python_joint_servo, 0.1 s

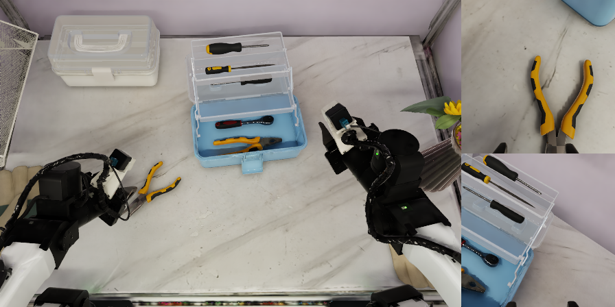R joints 13 62 33 8 -6 -26, 353 -198 213, 88 33 -34, 45 -82 36, 33. L joints -4 57 25 -19 18 28, 263 229 91, 58 -36 -73, -59 -80 -8, 33. Camera 1 4 855, 41 0 -91, 0 -100 0
right.servo_j([0.218, 1.074, 0.584, 0.146, -0.113, -0.449])
right.gripper.move(0.033)
left.servo_j([-0.077, 0.992, 0.441, -0.328, 0.313, 0.481])
left.gripper.move(0.033)

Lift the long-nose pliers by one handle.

right.servo_j([0.230, 1.044, 0.656, 0.011, -0.196, -0.555])
right.gripper.move(0.031)
left.servo_j([-0.099, 1.075, 0.512, -0.433, 0.390, 0.584])
left.gripper.move(0.032)
